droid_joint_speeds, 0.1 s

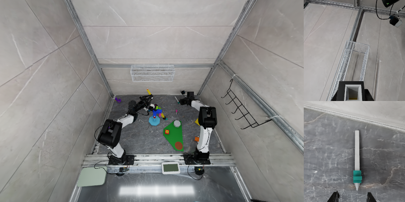R joints -1 126 91 -13 -13 -13, 575 -283 85, 66 21 -72, 29 -96 -1, 37. L joints -19 96 52 57 33 76, 424 67 319, 61 -77 19, 1 -23 -97, 26. Camera -122 65 910, 65 -1 -76, -1 -100 0

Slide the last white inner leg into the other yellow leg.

[0.00, 0.01, 0.02, -0.01, 0.00, 0.00, 0.62, 0.00, 0.00, 0.00, 0.00, 0.00, 0.00, 1.00]
